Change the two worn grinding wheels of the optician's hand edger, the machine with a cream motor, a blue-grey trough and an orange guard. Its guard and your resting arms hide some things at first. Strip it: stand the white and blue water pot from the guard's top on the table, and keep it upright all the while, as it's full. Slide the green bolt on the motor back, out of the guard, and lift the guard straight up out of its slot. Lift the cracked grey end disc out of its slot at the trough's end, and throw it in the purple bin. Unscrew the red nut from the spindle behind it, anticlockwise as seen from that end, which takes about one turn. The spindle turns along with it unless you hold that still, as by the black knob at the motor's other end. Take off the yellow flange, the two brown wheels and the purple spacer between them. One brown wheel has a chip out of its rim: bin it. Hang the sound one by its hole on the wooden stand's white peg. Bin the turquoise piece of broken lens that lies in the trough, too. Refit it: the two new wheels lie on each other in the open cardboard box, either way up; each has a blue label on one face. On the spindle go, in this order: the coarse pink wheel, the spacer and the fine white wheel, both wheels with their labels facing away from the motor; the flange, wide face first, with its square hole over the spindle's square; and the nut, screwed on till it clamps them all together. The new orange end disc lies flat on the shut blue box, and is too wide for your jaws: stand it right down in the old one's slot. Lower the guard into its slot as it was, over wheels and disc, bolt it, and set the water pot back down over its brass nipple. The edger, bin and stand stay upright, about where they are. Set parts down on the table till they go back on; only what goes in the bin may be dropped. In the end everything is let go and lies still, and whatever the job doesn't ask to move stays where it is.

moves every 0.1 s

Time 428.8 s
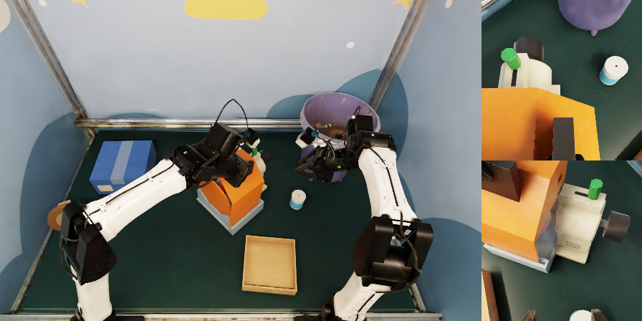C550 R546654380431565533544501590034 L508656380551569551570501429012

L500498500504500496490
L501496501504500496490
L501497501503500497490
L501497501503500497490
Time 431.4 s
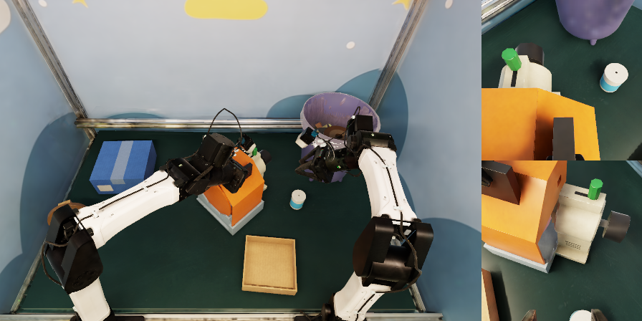C550 R546654380431565533544501590034 L507658379556562556570501429012

L499503501
L499503501
L499502501
L499502501
L499502501
L500502501
L500502501
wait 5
L500504500
L500507500
L500509499500500499490
L500511499
L500511499
L500508499
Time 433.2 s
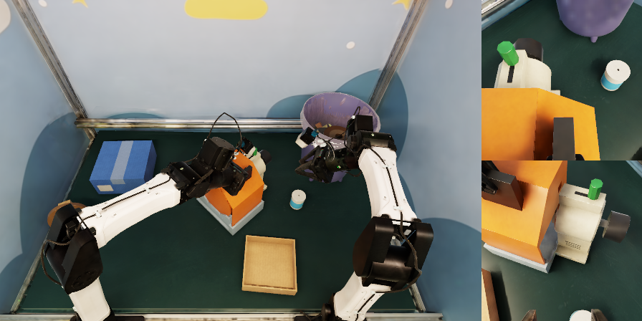C550 R546654380431565533544501590034 L507661379556562556570501429012

L500508499
L500508500
L499508500
L499509500
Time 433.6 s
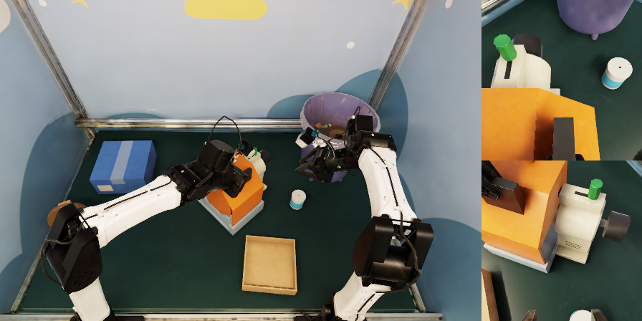C550 R546654380431565533544501590034 L507664379556562556570501429012

L500507499
L500505499
L500505500
L500505500
L500505500
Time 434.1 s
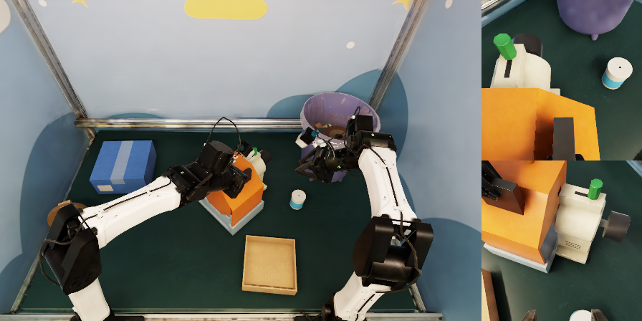C550 R546654380431565533544501590034 L507664379556561556570501429012

L500505500
L500505501
L501505500
L501505500
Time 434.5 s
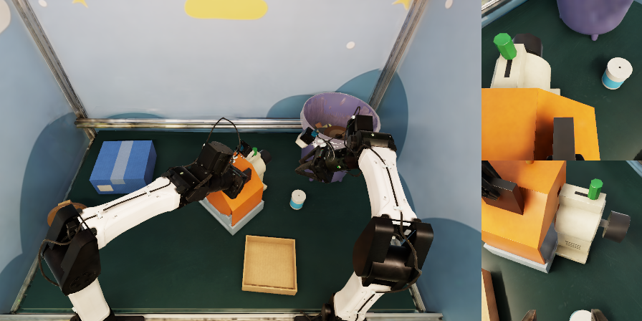C550 R546654380431565533544501590034 L507664378556561556570501429012

L501505501
L500505501
L501504501
L501504501
R489500511499502499500 L501504501500500500514
R479500522498503498500 L501503501500500500507
R476500528498504497500 L501503500500500501505
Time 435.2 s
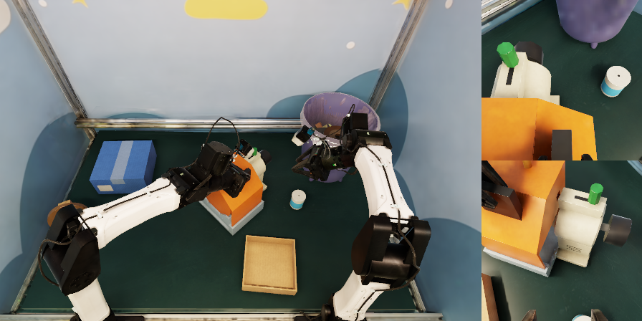C550 R542654383432565532544502590034 L508662379558557558571499430020

R474500534499506497500 L496506497498501504512
R476500536500509497500 L494507494497501506515
R479498534500510497500 L493507494497501506509
R479500537500510497500 L488500488497501506500
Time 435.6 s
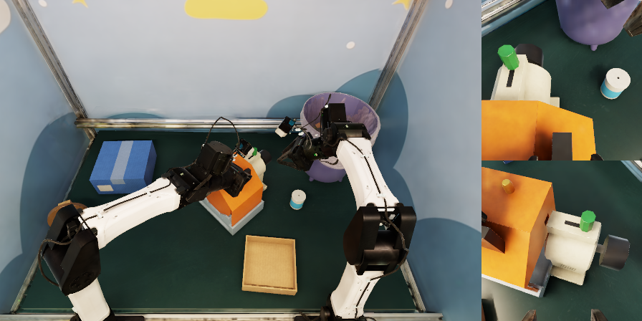C550 R534655390434568533547503588034 L508662380558557558571499430033

R479503540500511496500 L481493483498501505500
R482505537500511496500 L479489480498501505500
R477512529500510496500 L474478478499501504500
R473516524500510496500 L471471479499501504500
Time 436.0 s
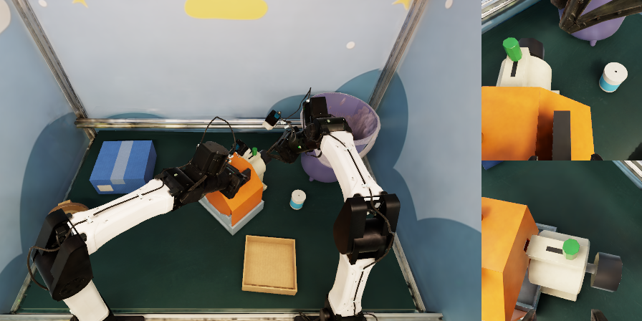C550 R526658399439571536553503585034 L504659376558558558571499430033

R480511518501508496500 L475479482499502504500
R489508515502506497500 L472478484498502506500
R500504512502506498500 L467475487497503507500
R504501511502505499500 L471478488498503507500
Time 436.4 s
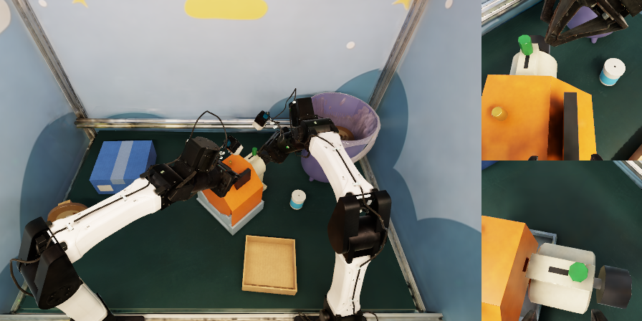C550 R520660401442572537556502583034 L498654374556560557572499431033

R503501509502504499500 L465481482498504507500
R502501507502503499500 L460490474496506508500
R502501506 L460497474495506508500
R501502504 L456504473493506510500
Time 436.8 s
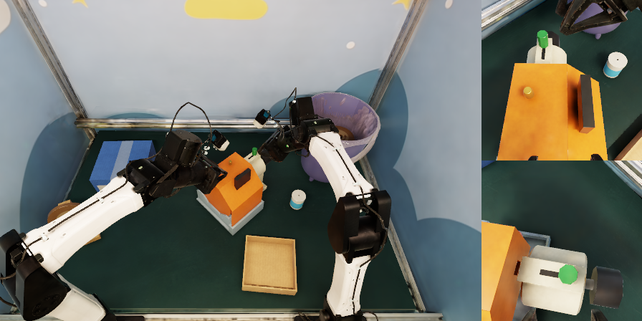C550 R521660403443572540558500581034 L490648372556561557572499430033

R501503502 L457510471491507511500
R500503500 L458511471490507511500
R500503500 L468509474492506509500
L472508477494506508500
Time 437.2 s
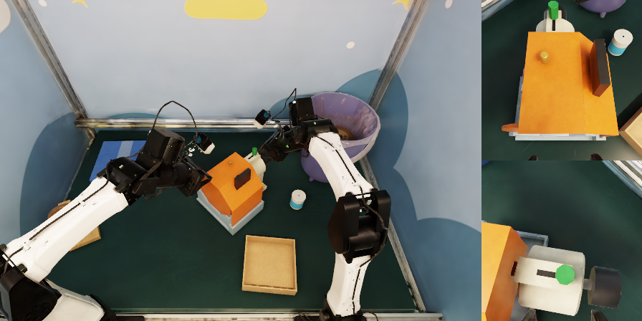C550 R521660403444572541559500581034 L479649368553567552570499429033

L474509480495506507500
L472508483495506507500
L474506484496505506500
L479504483496506506500
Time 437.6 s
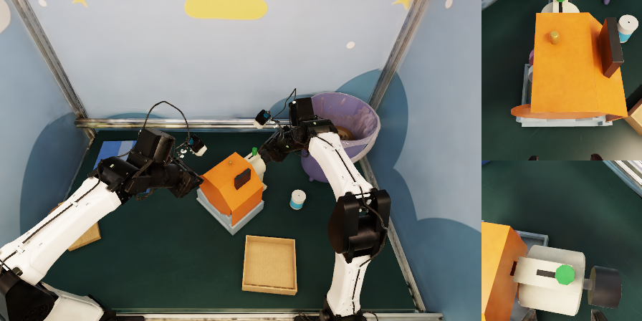C550 R521660403444572541559500581034 L473651368551570549570499428033

L482503482496506505500
L483503483497506505500
L483502484497505504500
L483501484497505504500
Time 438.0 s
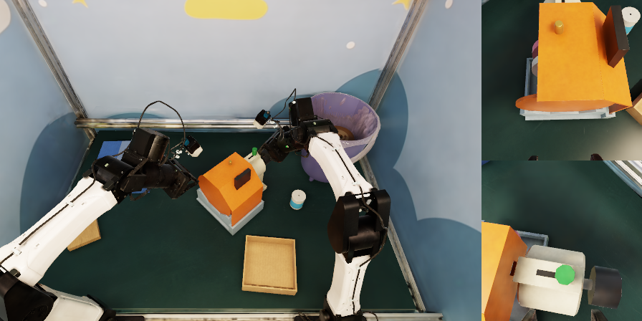C550 R521661403444572541559500581034 L470652367551571548569499428033

L485502484497505504500
L488503484497504504500
L491502483497504504500
L492501484497504503500
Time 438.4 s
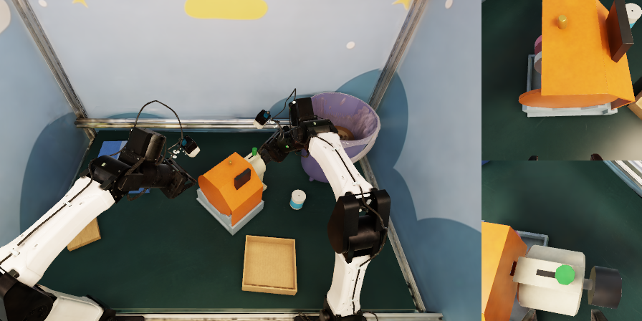C550 R521661403444572541559500581034 L469652367551572547569500427033

L492501484498504503500
L493501485498504503500
L493501487498503503500
L495502491498502502500
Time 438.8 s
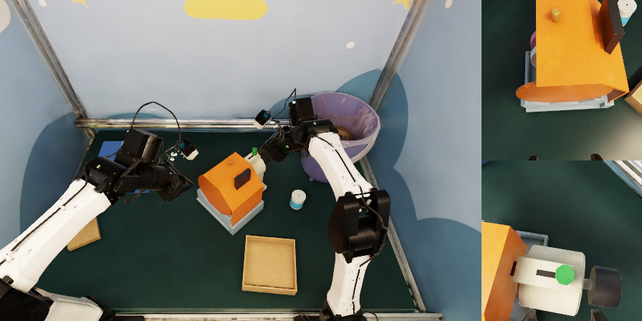C550 R521661403444572541559500581034 L467651364551573546567500425033

L497504495498501502500
L499502498
hold
hold
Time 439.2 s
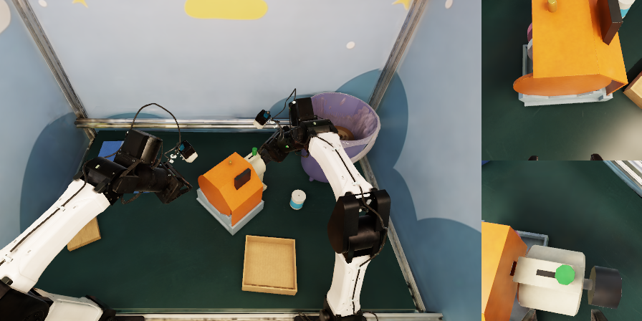C550 R521661403444572541559500581034 L467652363550575544566500425033

hold
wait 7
R493506505
R487514511499499501500
R483519514
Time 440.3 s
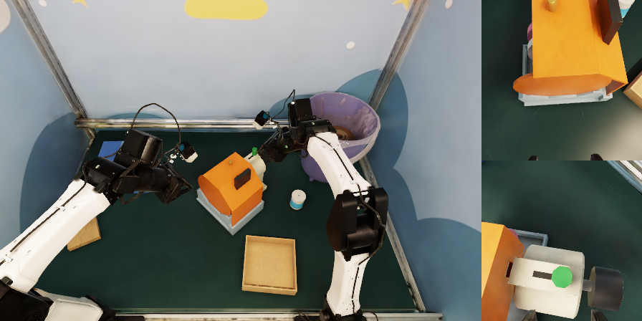C550 R521662404444573540559501581034 L467652363550575544566500425033

R481519515
R481512511
R483506510503500501500
R489502508503501501500
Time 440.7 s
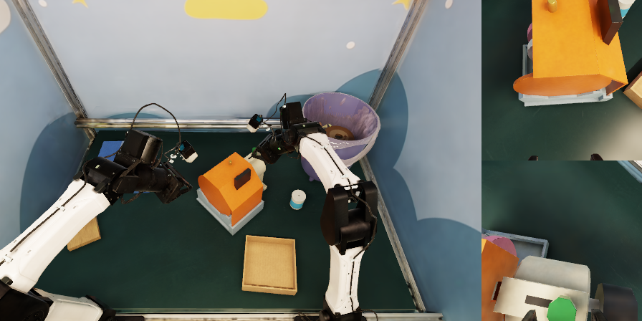C550 R517669407443573538558503582034 L467652363550575544566500425033

R493501506
R495500505
R496500503
R496500503
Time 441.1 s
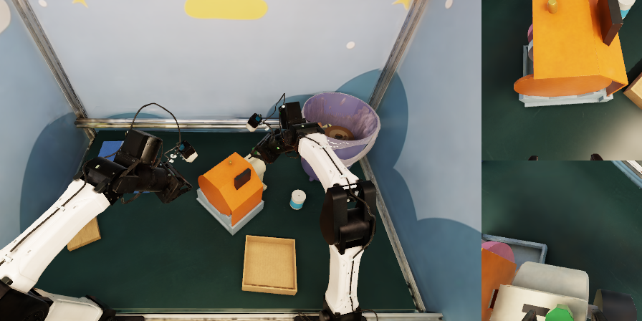C550 R515669408443572539558502581034 L467652363550574544566500425033

R497501502
R498501501
R500502501
R501502500500500499466
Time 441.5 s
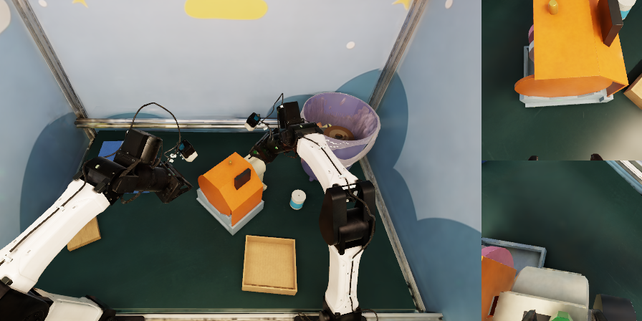C550 R514668409442572540558502581025 L467652363550574545566501425033

R501502500500500500466
R502502501500500499484
R502502501500501499484
R502502501500501499484
R498502497
R494502493
R494503493
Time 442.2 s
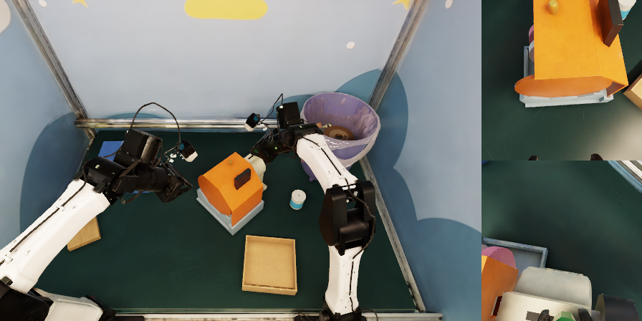C550 R514668408443572540558501581017 L467652363550574545566500425033

R491503490
R488502487
R487503486
R490502489
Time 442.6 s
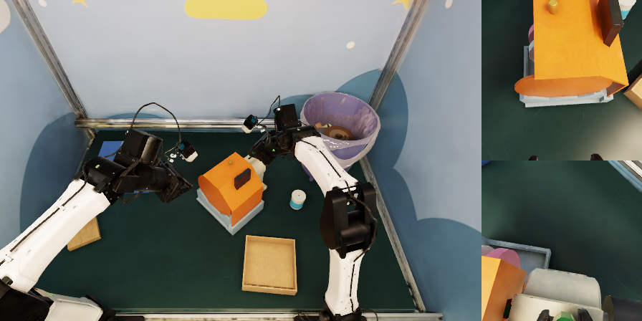C550 R512668407443571541559500581017 L467652363550574544566500425033

R490503489
R490503489
R488503487
R488502487
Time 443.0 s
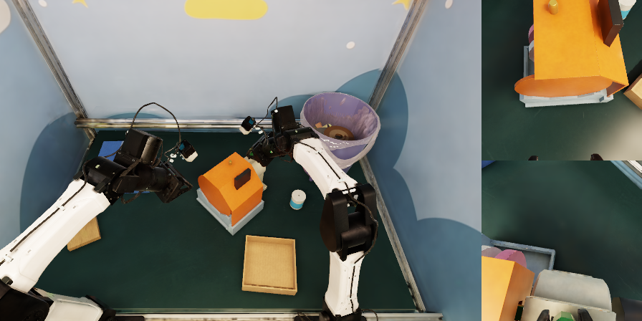C550 R511668405443571541559500581017 L467652363550574544566500425033

R490503489
R492503491
R492503491
R492502491
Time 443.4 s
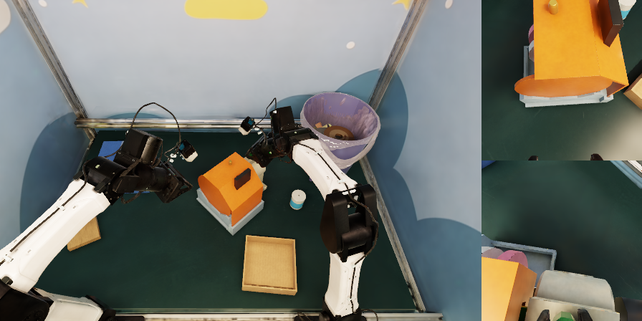C550 R510668405444571542559500580017 L467652363550574544566500425033

R492503491
R493503491
R493503492
R493503492498497500490
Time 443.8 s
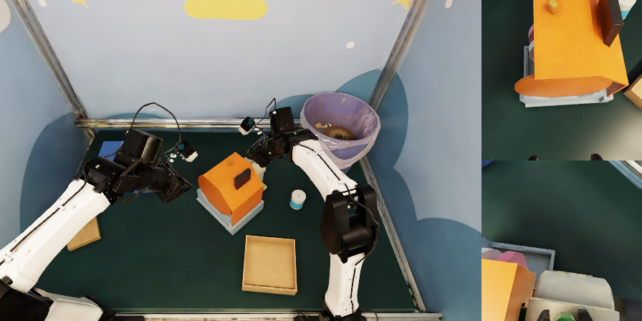C550 R510668405445571543561500579016 L467652363550574544566500425033

R493502491498497500490
R493502491498497500490
R493503491498497500490
R493503491498497500490
R493503492498497500490
R493503491498497500490
R498502496498497500490
R504502501498497500490
R503502500498497500514
R503502500498497500513
R502502500498497500511
R503499501
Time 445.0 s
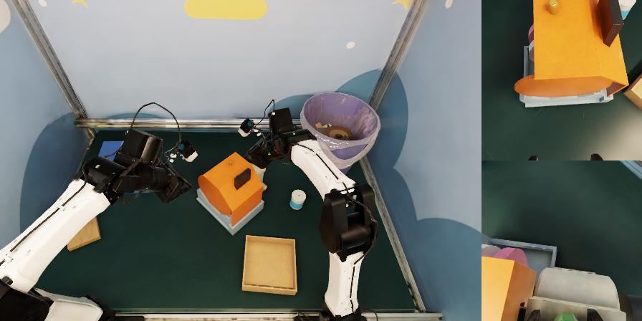C550 R510671404445573541561501579028 L467652363550574544566500425033

R503494501501497501500
R503492502502497501500
R513481495
R522472488
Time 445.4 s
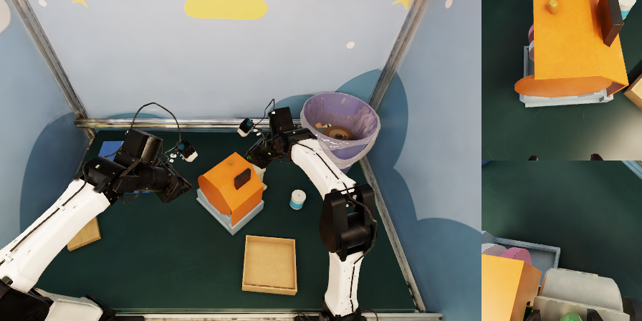C550 R510670404444573539558501581028 L467652363550574544566500425033

R532470483501503502500
R538466480502506503500
R541469477504509504507
R543479476503511504507
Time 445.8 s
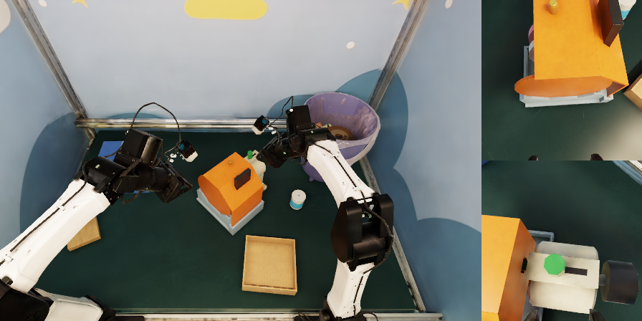C550 R521663398445572542563502578033 L467652363550574544566500425033

R531489483502508503500
R529499489503510504507
R530506491505512504507
R534510488504514504500
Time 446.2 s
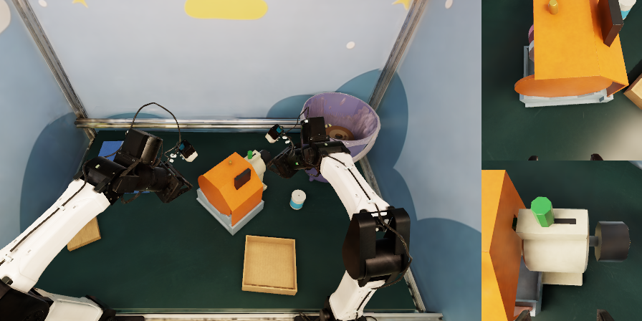C550 R531668392448572545569505572041 L467652363550574544566500425033

R535509491507515504506
R531510494510515503506
R530517493510516503500
R522508499509513502500
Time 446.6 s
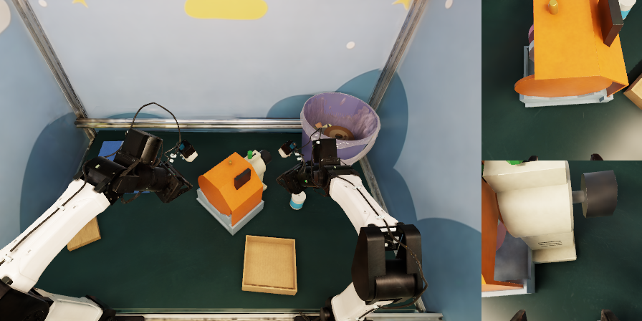C550 R539677386452570552577507563047 L467652363550574544566500425033

R523505499510514501506
R524505496511515500506
R529514487510517500500
R524507493509514500500
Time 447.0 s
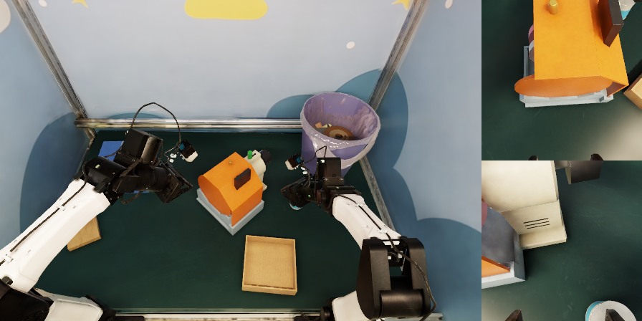C550 R543683382456569558583505556053 L467652363550574544566500425033

R525503492510515500508
R526501489511517500508
R530506479511520500500
R530511482511524500508
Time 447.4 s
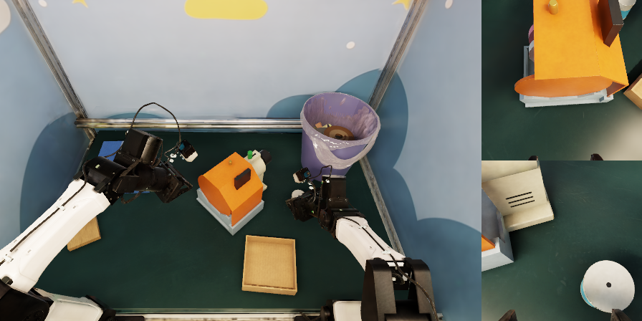C550 R549690373465566567590503544062 L467652363550574544566500425033

R529515489511527500508
R523520506511527501510
R517522521511525501506
R511510525511519501500
